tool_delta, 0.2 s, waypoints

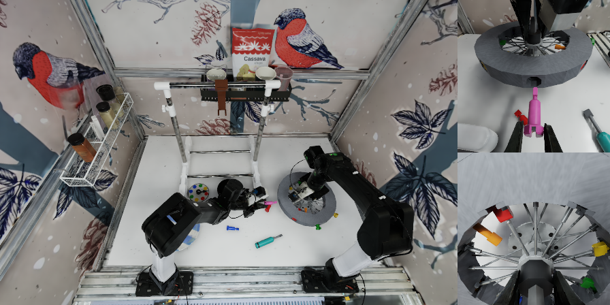R 343 764 394, 0 100 1, -52 -1 85, 32. L 160 789 367, 92 37 15, 15 2 -99, 18. Camera 894, 1 77 63, 100 -1 0

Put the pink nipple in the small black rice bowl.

R500500500500500500468 L502500498501501502482
